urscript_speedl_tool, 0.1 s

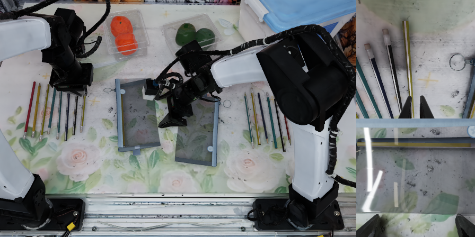R -38 690 406, -69 72 -10, -14 0 99, 90. L -259 655 445, 3 100 4, 100 -3 3, 11. Camera 704, 2 88 48, 100 -2 0

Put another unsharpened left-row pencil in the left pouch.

speedl(in_tool([0.000, 0.000, 0.000, 0.00, 0.00, 0.00]), a=5) # right
rq_move(12) # right
speedl(in_tool([0.000, 0.000, 0.000, -0.03, 0.00, 0.01]), a=5) # left
rq_move(227) # left
